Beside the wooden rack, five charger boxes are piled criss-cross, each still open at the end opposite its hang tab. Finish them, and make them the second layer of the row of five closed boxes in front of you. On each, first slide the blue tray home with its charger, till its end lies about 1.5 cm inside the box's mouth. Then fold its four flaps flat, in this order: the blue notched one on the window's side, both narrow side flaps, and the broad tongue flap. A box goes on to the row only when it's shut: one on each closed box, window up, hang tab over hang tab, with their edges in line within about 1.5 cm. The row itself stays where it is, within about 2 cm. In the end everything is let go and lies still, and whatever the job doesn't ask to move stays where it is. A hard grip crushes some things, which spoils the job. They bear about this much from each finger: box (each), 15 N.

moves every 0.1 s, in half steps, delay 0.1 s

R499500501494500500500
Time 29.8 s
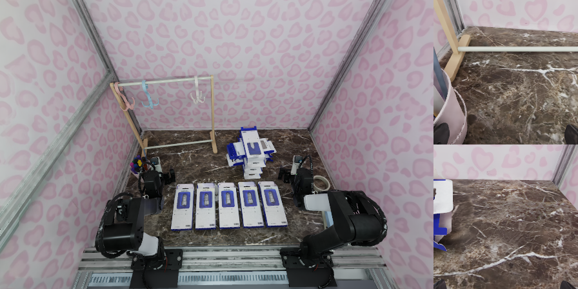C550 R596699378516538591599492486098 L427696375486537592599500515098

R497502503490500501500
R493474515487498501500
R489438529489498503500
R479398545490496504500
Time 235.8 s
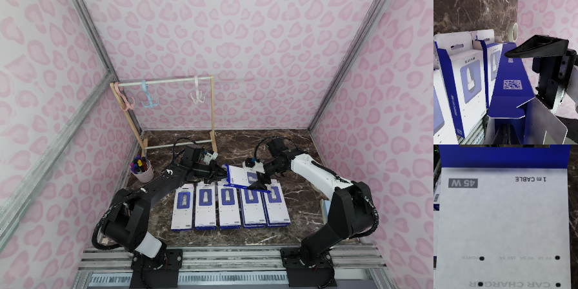C550 R533681350426567496497502600089 L512673351592538504538408504000

R492500497 L509496495
R492500497 L509498495
R492500497 L507498496
R492500497 L506496497
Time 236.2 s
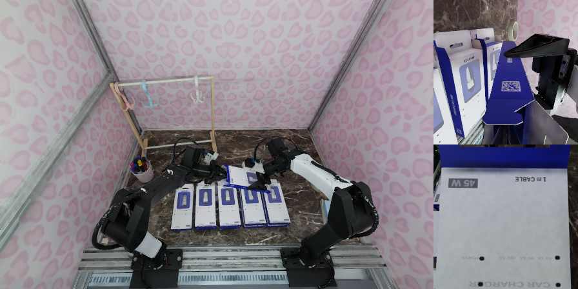C550 R532681350426567496496502600089 L512673350592538504538408504000

R493500498 L503496500
R496498501
hold
L501496501
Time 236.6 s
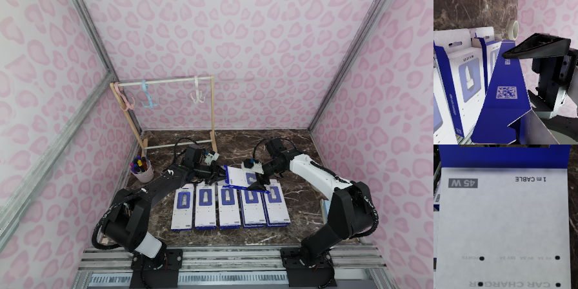C550 R531681349426567495495502600089 L513673350592538503538408504000

L500496500
hold
L500496500
L500496500
L500496500
L500496500
L500496500
L500496500
hold
hold
L500496500
hold
hold
L500496500
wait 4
R506498506500502500500 L500494506503500497500
R514498512500504500500 L497490511506498497500
R528498523500510500500 L489478529510492493500
R539498532500516500500 L483468546513488488500
R542500532500516500500 L477460557515484486500
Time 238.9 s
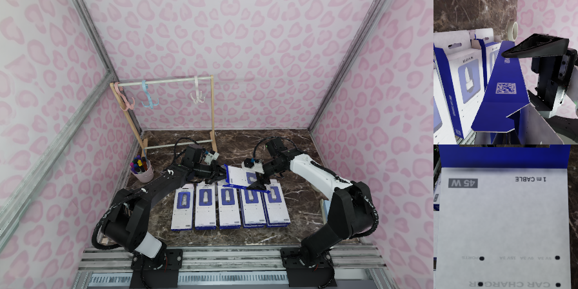C550 R533681351426567497498502600089 L513672351593538505538407503000

R535500525500512500500 L477456560513482485500
R518500513500506500500 L492448546509486480500
R508500506 L503440538508488476500
R500500500500500500500 L516440523505492476500
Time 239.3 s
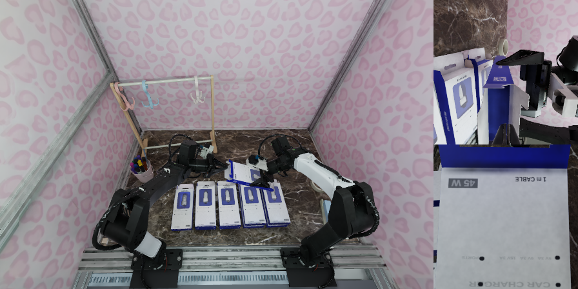C550 R537681354426567502503501600089 L510667359594531515531405503000

R496500496499498501500 L522444512503496477500
R490500490499494501500 L524464496500502486500
R483500485499492501500 L524484485500506492500
R482500484499492501500 L516502485500506500500
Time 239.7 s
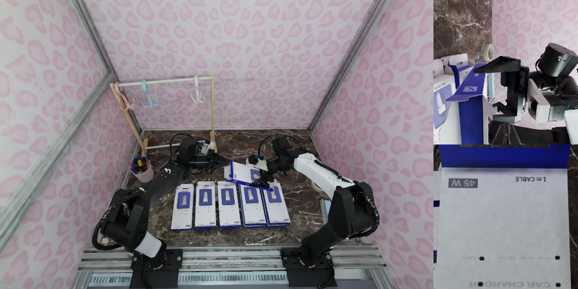C550 R536681354426567501503501600089 L513661360596523517523403504000

R483500485499492501500 L506512486501506504500
R492500491 L493524493503504509500
R499500496 L485534495504504513500
L476540495504504516500
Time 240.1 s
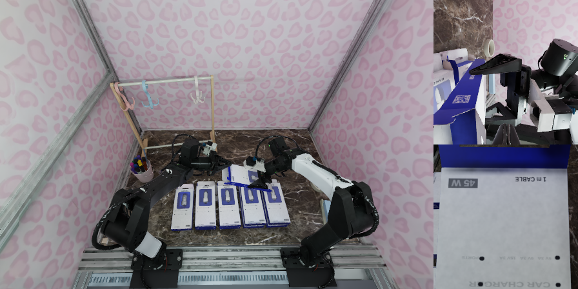C550 R534681352426567499500501600089 L514662358596524514524403504000

L472544496502504517500
R499500496 L470544495501502516500
R494500494 L473542492500504514500
R493500493 L482534490500504511500
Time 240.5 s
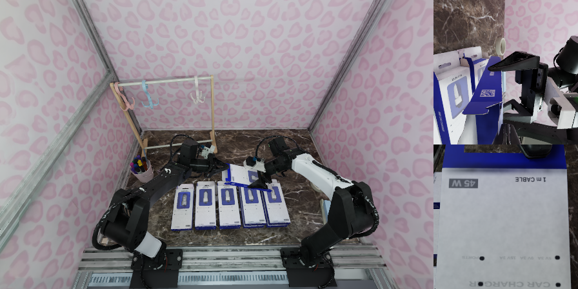C550 R534681352426567499499501600089 L511667357594532513532405503000

R492500491499496501500 L488528490498504510500
R489500488 L495524486497504508500
R486500485499494501500 L498522483496506507500
R483500483499492501500 L502518482497506506500
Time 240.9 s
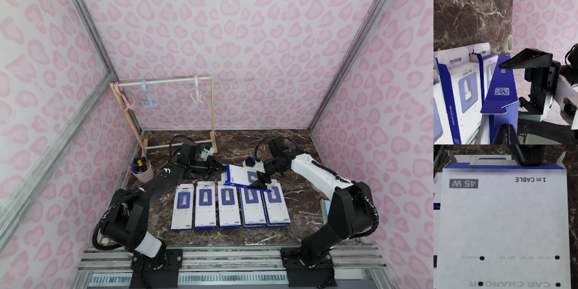C550 R533681351426567498498501600089 L510670356593536511535407504000

R482500481499492501500 L505516482497506506500
R488500487 L507508487500506503500
R493500493 L506504492
R507498504499502501500 L503496506506500497500
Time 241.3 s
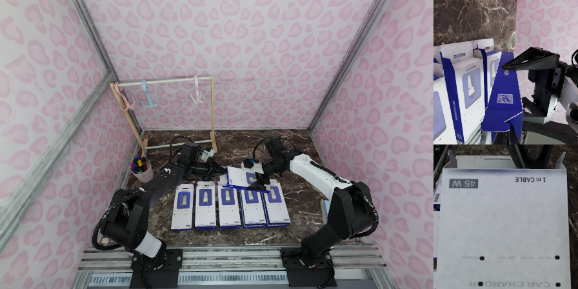C550 R531681350426567496496501600089 L509671354592537509537407505000

R518498516499508501500 L500488514509498495500
R528500523499512501500 L494486522510496493500
R535500528499514501500 L491484528512494492500
R528500521499510501500 L491488522509494495500
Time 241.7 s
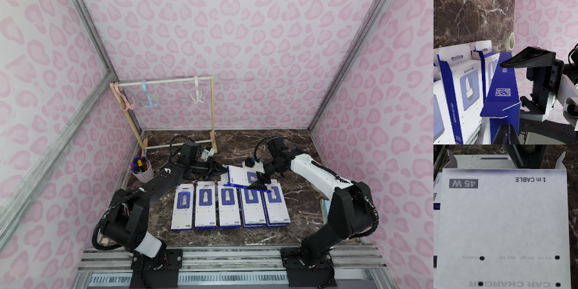C550 R533681351426567498499502600089 L510670355593536510536407503000

R517498512499506501500 L492492518507496496500
R507498504 L495498510
R503498503 L496498507
R503498503 L496500507
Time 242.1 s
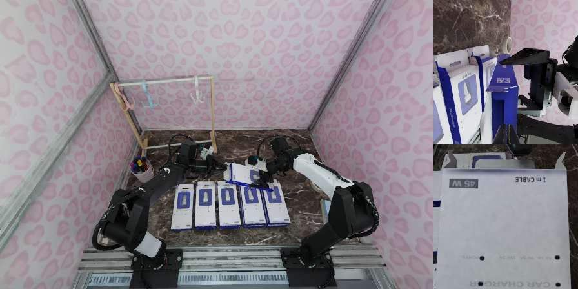C550 R536681353426567500502502600089 L509669357593535512535406502000

R503500503 L496500507
R504500502 L497502506
L497504503
L499504499
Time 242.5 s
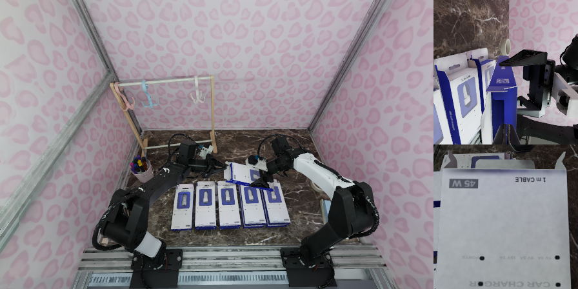C550 R536681353426567501502501600089 L509668358593534514534406500000

L499506499
L500508497
L500508497
L499506499
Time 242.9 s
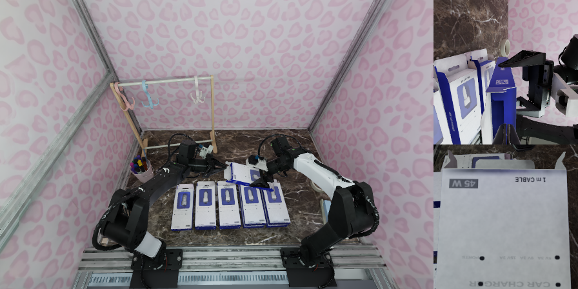C550 R536681353425567500502502600089 L509668358593533514534406500000

L499504499
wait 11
R493500496500498500500 L494504506499496501500
R489500491500496500500 L487504512499494501500
R478500482500492500500 L472502523499490501500
R468500475500488500500 L461502531499486501500
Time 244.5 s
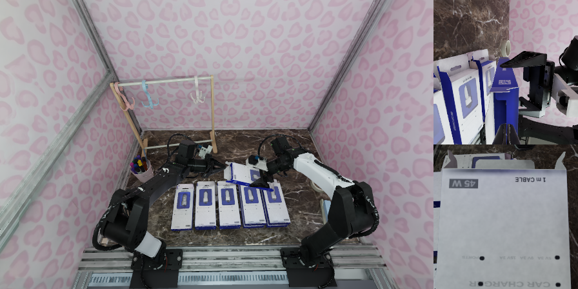C550 R536681353425567500502502600089 L507669359593533515534406501000

R457500466500484500500 L467506523497488503500
R456500462500482500500 L477510511497494503500
R467500471500486500500 L500512492496502504500
R478500480500492500500 L513514479496508504500
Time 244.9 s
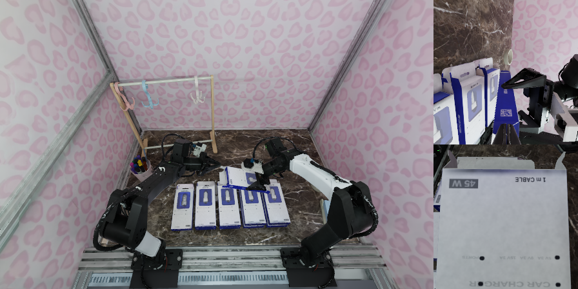C550 R531681349426567495495502600089 L502669363592534520534406505000

R497500497500500500500 L523510475497510503500
R511500512500506500500 L530504474501512501500
R517500515500506500500 L533502471501512501500
R517500517503508500500 L533504471501512501500
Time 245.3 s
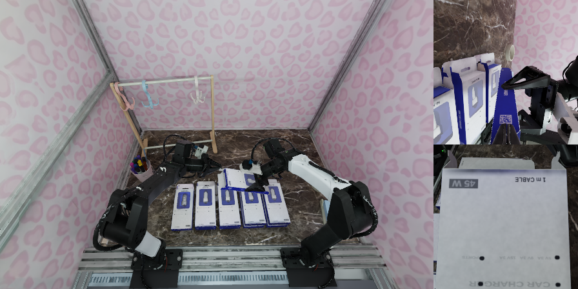C550 R530681348426567493493502600089 L504671360592536516535407506000

R508500509500504500500 L528508471500512503500
R499500501 L525510471497510503500
R492500494500498500500 L519512474496510504500
R486500491501496501500 L518510475496508504500
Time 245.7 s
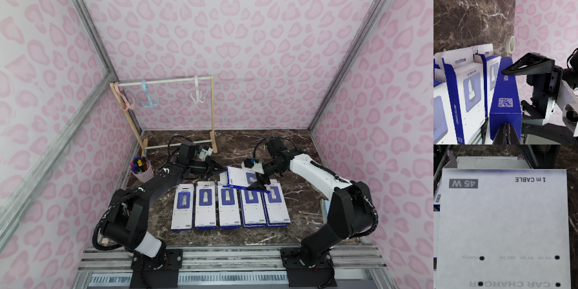C550 R532681349426567495495502600089 L508671356592536511536407505000

R489500494 L512508483499506501500
R492500494 L510502490
R504500504501502499500 L504494504506500497500
R515500516501508499500 L502486514510498496500
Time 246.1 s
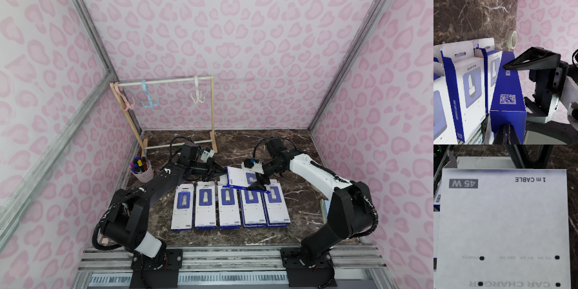C550 R531681349426567495495502600089 L509672354592537509537407506000

R535500531500514500500 L505482514511498495500
R551500542500520500500 L511476514513500493500
R560500545501524499500 L521480502512504492500
R558498541501524499500 L531482490510508493500
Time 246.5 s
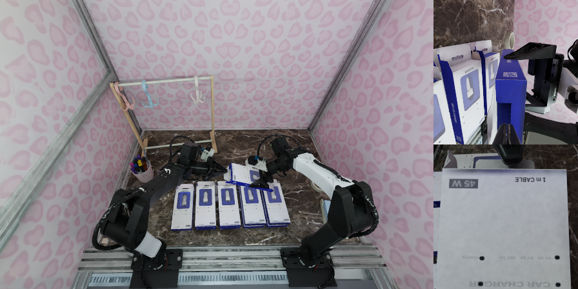C550 R536681353426567499501503600089 L510671355593536510536407503000

R553498535503520500500 L540488473507512496500
R550498532503518500500 L545496460504516499500
R533498521503512500500 L541502456503518500500
R517498512503506500500 L537506454500516503500
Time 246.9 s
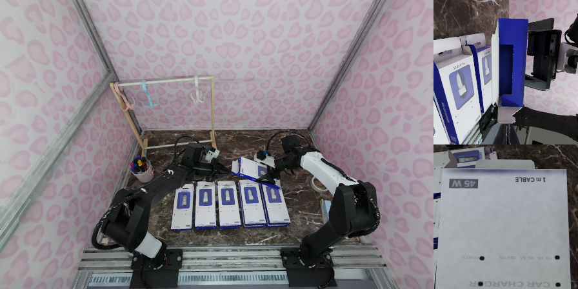C550 R546682360426567510515503599089 L515670351594534505535406499000

R490498495503498500500 L525510462498514504500
R473498487503492500500 L515512469497510506500
R467498482503488500500 L500508494500502503500
R465498481503488500500 L490502512501496501500
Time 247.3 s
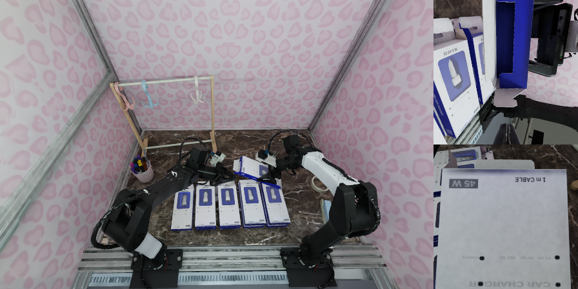C550 R546682360426567510515503599089 L519671346593536498536407498000

R468498481501488499500 L485500519503494500500
R468498481501490499500 L484502521501492501500
R467498479503488500500 L491506508500496503500
R465498478503488500500 L496508498498500504500
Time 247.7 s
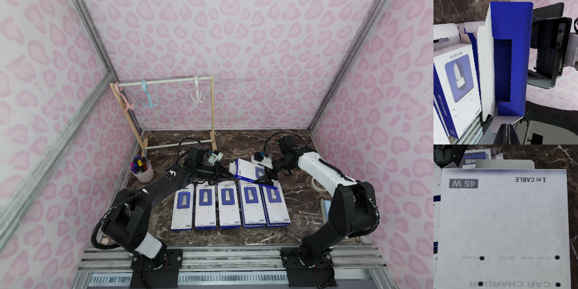C550 R542682357426567505510503600089 L516671348593536501536407500000

R469498479503488500500 L502510490498502504500
R471498481501490499500 L505508487498504504500
R481498485503494500500 L506504492
R487498493 L504502496501502501500
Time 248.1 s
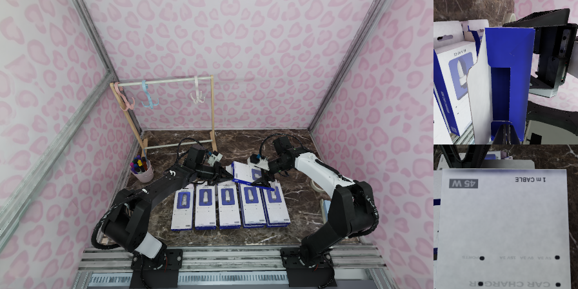C550 R538682355426567502505502600089 L516672347593537500537407502000

R499496499501500501500 L498492513506496497500
R510496507501504501500 L492484529509492495500
R518496513501508501500 L488476542512488492500
R524496516501510501500 L482470553514484489500
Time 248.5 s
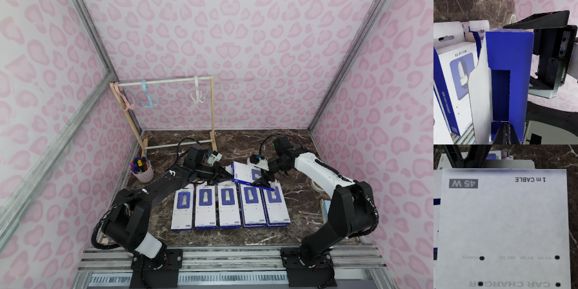C550 R538682355426567502505502600089 L515672348593537501537407502000

R519496515501508501500 L485472545513486490500
R512496510 L491476534510490490500
R504498504 L497484520506494494500
L501490513506496497500
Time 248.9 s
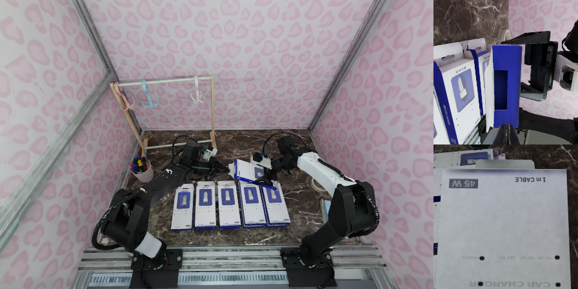C550 R542682357426567505509502600089 L512669354594533509534406501000

L501492507
L503492506
L503492506
L503492506
L503494506
L503494506
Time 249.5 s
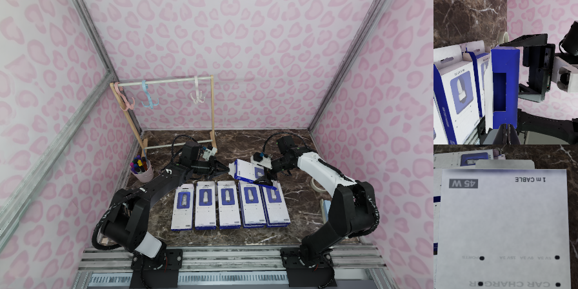C550 R542681357426567505509502600089 L512668355594533510533406500000

L501496504
hold
hold
hold
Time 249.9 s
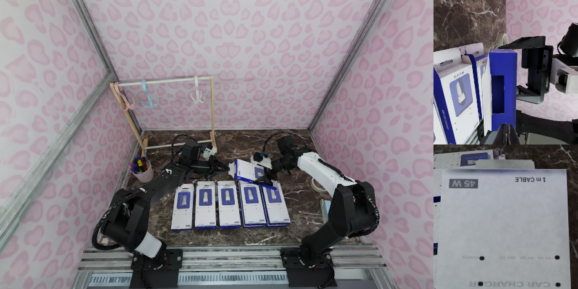C550 R542681357426567505509502600089 L512668356594532511533405499000

hold
hold
R492498494 L489516497500502506500
R485498490501496499500 L476532492498504513500
R475498482500492500500 L461554479495508521500
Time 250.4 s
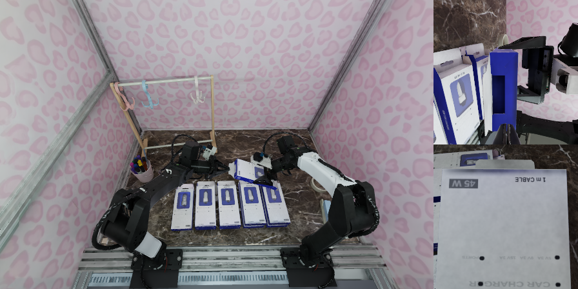C550 R542681357425566506509502600089 L512668356594533511533406499000

R468500475499488499500 L448570469491510528500
R456500465499484499500 L452572452485514528500
R449500458499480499500 L459568439481516526500
R453500459499482499500 L480546444481514518500
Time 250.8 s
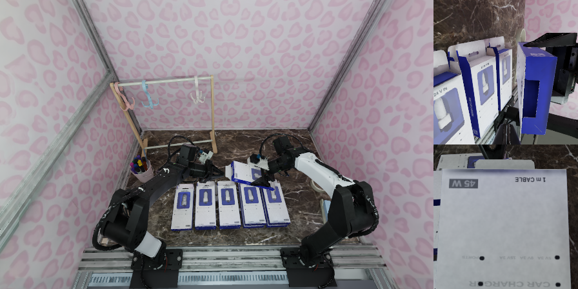C550 R538681355425566502504501600089 L506675353590542508542409500000

R461500465499486499500 L497528456483512511500
R489500486499496499500 L515498486493504498500
R510500505499504499500 L528474509503498489500
R524500516499510499500 L535456525508494482500
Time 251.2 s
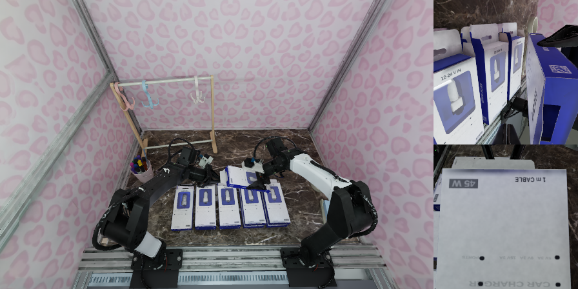C550 R532681350425566496496501600089 L505679348588547501547412503000

R531500521499514499500 L537446534509492478500
R526500516499512499500 L536448526506492478500
R517500509499508499500 L536450518503494480500
R504500499 L532466502500500486500
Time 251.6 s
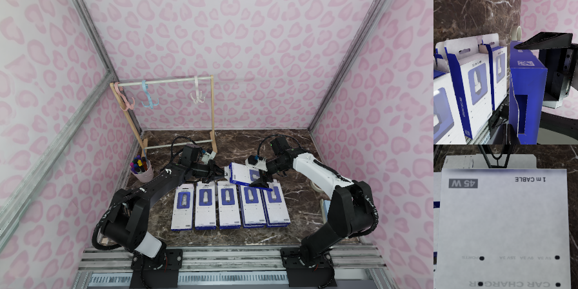C550 R536681353425566500501501600089 L510674352591540506540408501000

R496500493499500499500 L526480492497502491500
R492500488499496499500 L517494486494504497500
R488500484 L510504482494506500500
R488500484 L503508486496504501500
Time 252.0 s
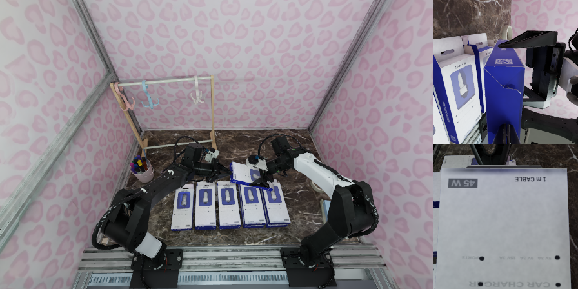C550 R536681354425566501502501600089 L514670352593535506535406501000

R488500484499496499500 L499510490497504503500
R489500486 L499510490
R490500487 L499508490
R490500487 L499508490
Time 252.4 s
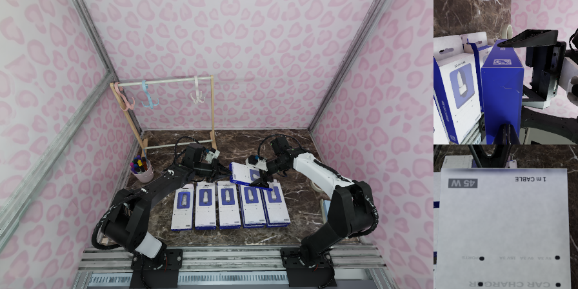C550 R536681354425566501502501600089 L514670351593535506535406501000

R490500487 L499508490
R490500487 L499508490
R490500487 L500506492
R490498490 L500504494
R492496491 L502500496
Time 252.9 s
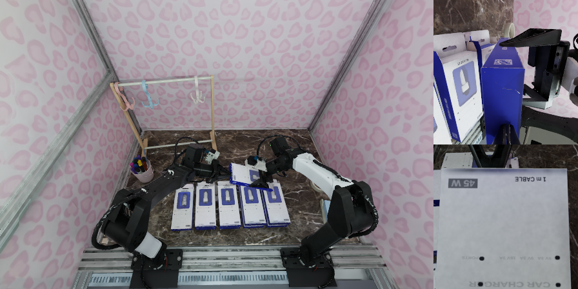C550 R536682353426567500501501600089 L514671351593537505537407502000

R493496493 L503498497
R494494494 L503498497
R494494494 L504496499
R494492497 L503496500
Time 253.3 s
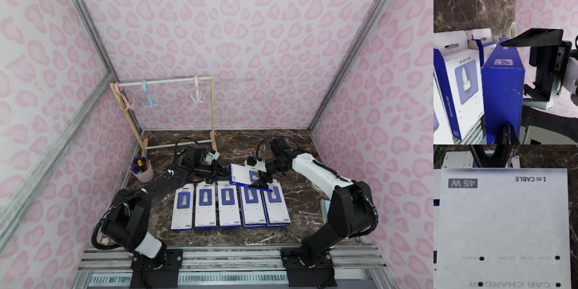C550 R535682353427568499501502600089 L514672350593537504537407503000

R494492497 L503496500
R496492498 L503496500
R496492498 L503496500
R496492498 L496496501501498499500
R496492498 L489494503
R496494498 L463490510507488499500
R499494499501498501500 L437488515513480502500
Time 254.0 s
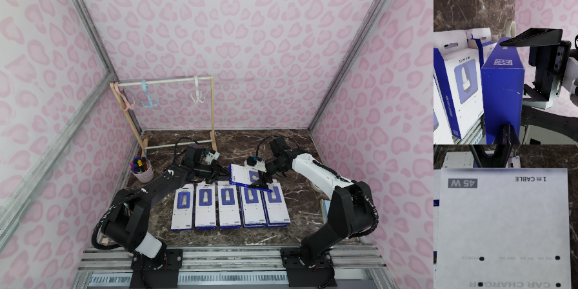C550 R535682352426568499501502600089 L513672350593537504537407503000

R497506491502498493500 L412496523534476515500
R506522492502500482500 L397506534552474528500
R497548467502492462500 L393534527572486559500
R492574447504486444500 L392560517583496584500
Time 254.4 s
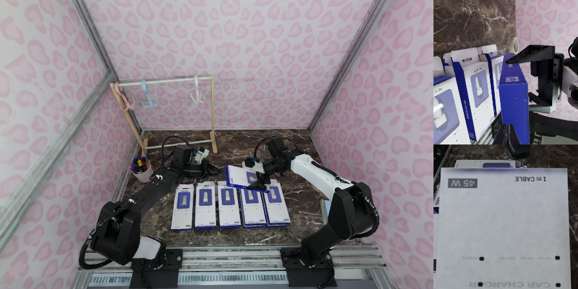C550 R531681349425566496495501600089 L502669353590540520542410491000

R493586429506482434500 L388574501586514606500
R503590425510480430500 L377578492583524620500
R520574448512488439500 L372572481570532621500
R529556470511494451500 L371562474559538618500
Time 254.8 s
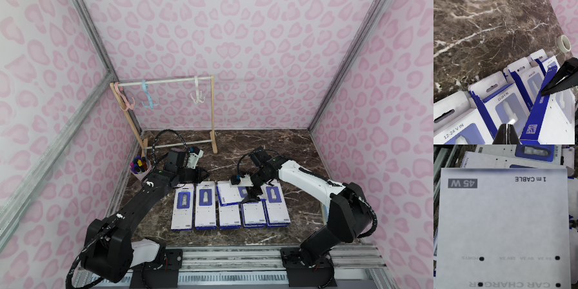C550 R523688336440579486479501598089 L490675353572560536569441458000

R535540497509502463500 L395548476540530594500
R538530511508508473500 L418536481525522570500
R536526515506508478500 L445526489510510543500
R535524514503508480500 L466518493504502524500
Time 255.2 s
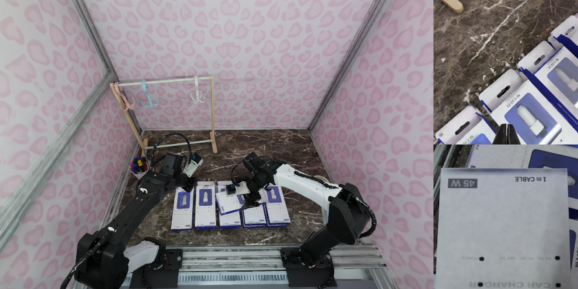C550 R522692331451586486473500596089 L477680350547576544576490435000

R532522514505508482500 L476512495501498513500
R531522512505508482500 L482508498500496508500
R529520511503508483500 L483508497500494506500
R522514509502506487500 L483508497498494504500
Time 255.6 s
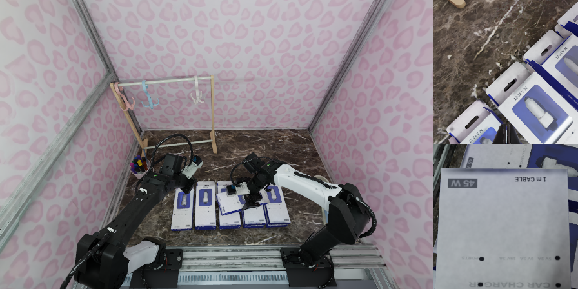C550 R524693331454588487474501597089 L475681350543579544573498432000

R514508509503504492500 L484508498498494504500
R510504507 L484506498498494504500
R506502506 L486506500498494504500
L489504500
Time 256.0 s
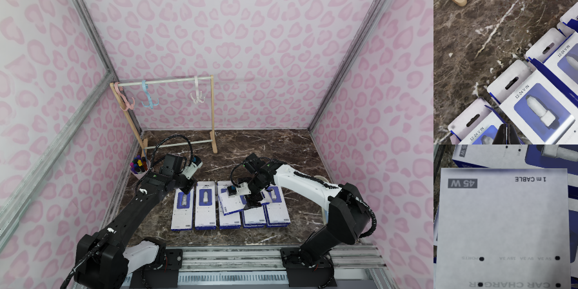C550 R526694332458590489475500597089 L474682349541579544574499433000

L494502500
hold
hold
hold
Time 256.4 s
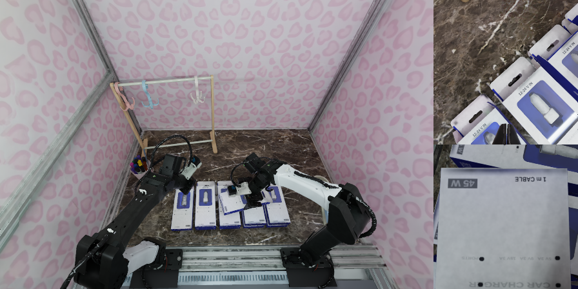C550 R527694332459590489476500597089 L472682349540580545575500434000

hold
R497504500
R494508503
R494516503500500503500
R493524504
R494528503
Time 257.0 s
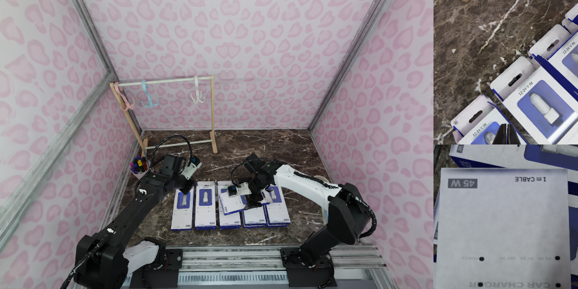C550 R527696332459590489476501597089 L472682349539580545575500434000

R493528504
R491520505
R491516505
R491510505
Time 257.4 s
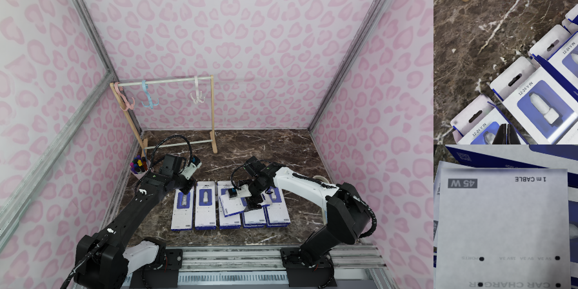C550 R527699332459590489476500597089 L472682349539580545575500434000

R493510504
R493508504
R494508503
R494508503
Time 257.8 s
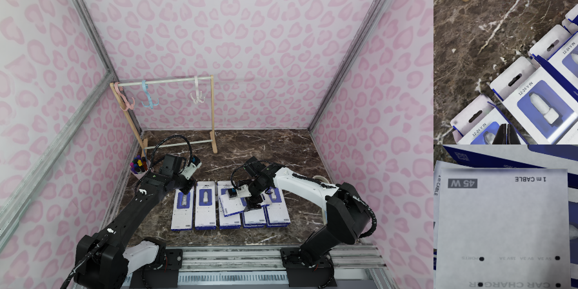C550 R527699332458590490476500597089 L472682349539580545575500434000

R494508503
R494508503
R496506501
R496500498
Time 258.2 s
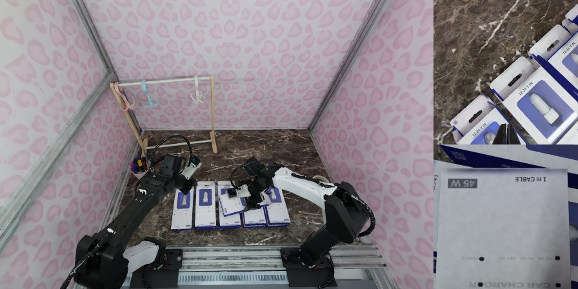C550 R527700332458590490476500597089 L472682349539580545575500434000

hold
hold
hold
hold
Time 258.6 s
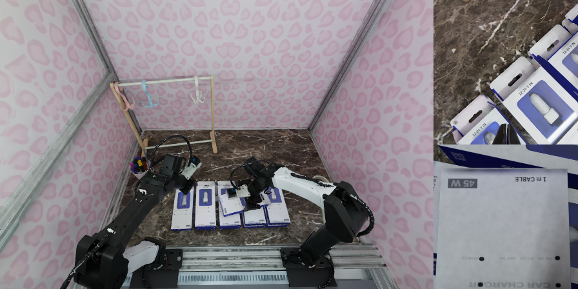C550 R526700332458590489476500597089 L472682349539580545575500434000

hold
R500498500499498499509 L500500500500500500540
R500498500499498499509 L500500500500500500540
R500498500500498500506 L500500500500500500540
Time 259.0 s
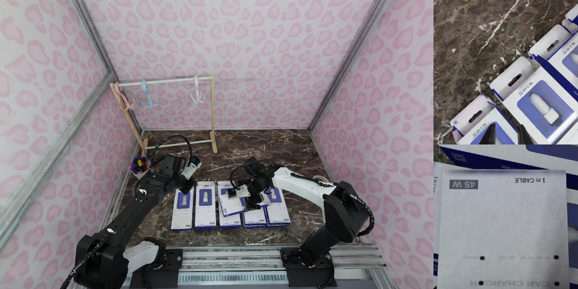C550 R526700332458590489476500597092 L472682349539580545575500434018

L500500500500500500540
R499494501 L500500500500500500540
R499490501503500500500 L500500500500500500530
R496478501507500504500 L500500500500500500515
